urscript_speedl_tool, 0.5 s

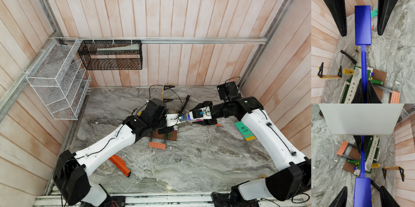R 175 623 430, -72 66 22, -18 -48 86, 50. L 88 649 426, 67 59 46, 17 48 -86, 7. Camera 887, 0 78 63, 100 0 0

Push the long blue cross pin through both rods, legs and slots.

speedl(in_tool([0.000, -0.001, 0.000, 0.00, 0.00, 0.00]), a=5) # right
rq_move(116) # right
speedl(in_tool([0.000, -0.003, 0.001, 0.00, 0.00, 0.00]), a=5) # left
rq_move(255) # left
